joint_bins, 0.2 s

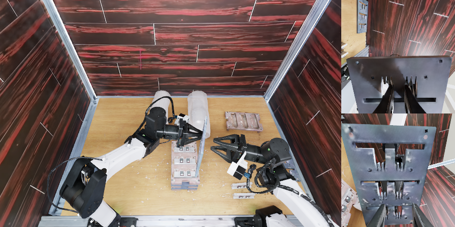R joints 13 51 30 31 -64 -66, 209 -102 315, 22 97 7, 23 -12 97, 35. L joints -35 90 61 20 59 -98, 266 -55 291, -7 -99 -8, 27 -10 96, 12. Camera -111 57 890, 63 0 -78, 0 -100 -1

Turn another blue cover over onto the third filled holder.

120 127 135 106 146 146 146 128 128 148 49 117 176 0
